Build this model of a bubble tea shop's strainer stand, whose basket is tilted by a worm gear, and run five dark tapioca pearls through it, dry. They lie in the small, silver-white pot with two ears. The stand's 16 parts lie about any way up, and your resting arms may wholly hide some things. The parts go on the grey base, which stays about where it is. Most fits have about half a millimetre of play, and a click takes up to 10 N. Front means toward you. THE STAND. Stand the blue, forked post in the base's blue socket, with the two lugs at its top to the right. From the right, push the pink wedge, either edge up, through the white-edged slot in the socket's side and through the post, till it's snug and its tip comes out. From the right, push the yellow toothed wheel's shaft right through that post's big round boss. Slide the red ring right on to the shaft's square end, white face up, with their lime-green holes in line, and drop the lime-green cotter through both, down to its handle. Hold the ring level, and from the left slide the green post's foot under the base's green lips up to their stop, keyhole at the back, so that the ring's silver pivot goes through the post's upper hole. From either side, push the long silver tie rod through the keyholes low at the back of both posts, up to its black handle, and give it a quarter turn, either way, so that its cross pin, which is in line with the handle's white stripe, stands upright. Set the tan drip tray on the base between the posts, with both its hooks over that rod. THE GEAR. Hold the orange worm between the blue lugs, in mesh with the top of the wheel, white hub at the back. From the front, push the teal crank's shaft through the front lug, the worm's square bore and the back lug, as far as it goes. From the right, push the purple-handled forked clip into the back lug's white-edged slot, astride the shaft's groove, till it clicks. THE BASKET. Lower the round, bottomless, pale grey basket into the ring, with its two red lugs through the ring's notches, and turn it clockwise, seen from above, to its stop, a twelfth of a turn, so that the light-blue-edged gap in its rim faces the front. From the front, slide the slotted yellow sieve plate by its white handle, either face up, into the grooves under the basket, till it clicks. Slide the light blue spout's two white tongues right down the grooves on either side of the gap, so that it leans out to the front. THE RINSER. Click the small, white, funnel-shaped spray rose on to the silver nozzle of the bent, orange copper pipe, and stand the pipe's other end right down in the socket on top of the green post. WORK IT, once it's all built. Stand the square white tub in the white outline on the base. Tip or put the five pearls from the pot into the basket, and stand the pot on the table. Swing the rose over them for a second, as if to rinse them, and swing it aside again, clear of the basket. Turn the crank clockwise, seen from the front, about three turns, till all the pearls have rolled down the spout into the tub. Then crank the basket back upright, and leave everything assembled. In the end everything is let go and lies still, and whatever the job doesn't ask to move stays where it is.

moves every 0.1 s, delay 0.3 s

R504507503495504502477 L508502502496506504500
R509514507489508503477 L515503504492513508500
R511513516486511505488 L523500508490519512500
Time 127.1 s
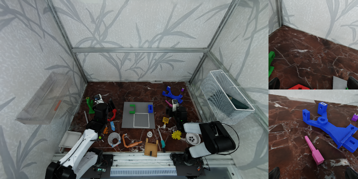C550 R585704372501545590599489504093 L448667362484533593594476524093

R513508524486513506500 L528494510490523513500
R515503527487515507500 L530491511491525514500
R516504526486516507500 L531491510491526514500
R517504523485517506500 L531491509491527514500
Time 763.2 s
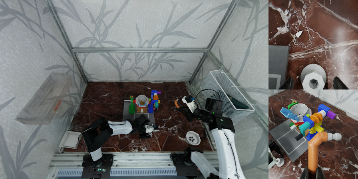C550 R575654338442555561573500569012 L534715319560580502504500400055

L504498503
L504497503
L504497503
L503498503
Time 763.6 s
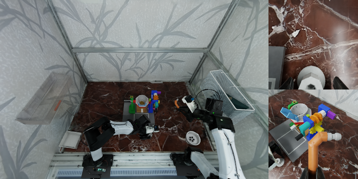C550 R575654338442555561573500569012 L534717318559581501503499400055

L503498502
L502499502
hold
hold
hold
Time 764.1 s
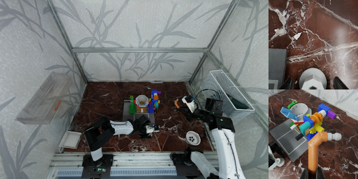C550 R575654338442555561573501569012 L535716319560580502503500400055

hold
L499500500500500500460
L499500499500500500460
L499501499500500500463
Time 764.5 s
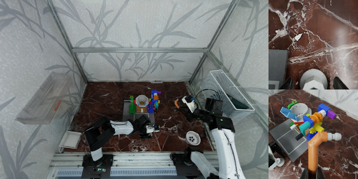C550 R575654338443555561573500568012 L535716319561579502503501400055

L499501499500500500474
L499501499500500500474
L499501499500500500474
hold
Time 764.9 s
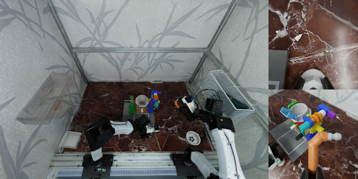C550 R575654338443555561573500568012 L535716319561579502503501400027

L499501499
L498501499
L498501499
L498501499
L498501499
L498501499
L498501499
L498501499
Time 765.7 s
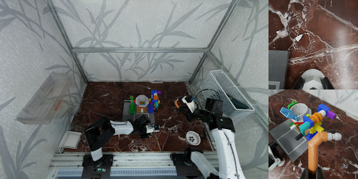C550 R575654338443555561573500568012 L535716319561579503503501400027

L498501499
L498501498
L499501498
L495493497499500503490
L491485497498501505490
R498497502501500502490 L492471502501502505490
R497494504502500503490 L499457509506503503490
R492489508502499507490 L508447517511505499490
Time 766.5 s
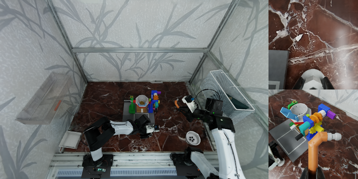C550 R575654338443555561573500568012 L535716319560580502503501400027

R488484511503499511490 L511444523514506497490
R484480513503498515490 L510448525515507497490
R485483510503498512490 L506462520512505498490
R482483510502496514490 L505461521512504498490
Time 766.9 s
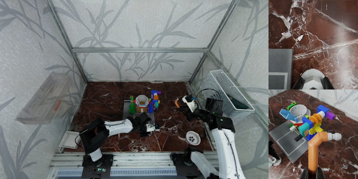C550 R575653339443554562574501568012 L534708319557582502500502400027

R479483510501495516490 L506457522514505497490
R475481511500494518490 L509447528516505496490
R480486508500495515490 L508453524514504495490
R480486506499494515490 L505452523515504496490
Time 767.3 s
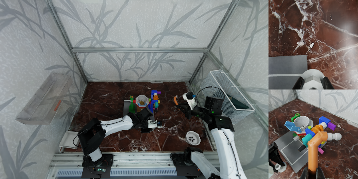C550 R571648342436545563573507568012 L536698324558581507493514401027

R479488505498493515490 L502452522515504497490
R474487504497491517490 L503445525517505496490
R479492503497492513490 L503451522515504496490
R480492501497492513490 L501450520515504496490
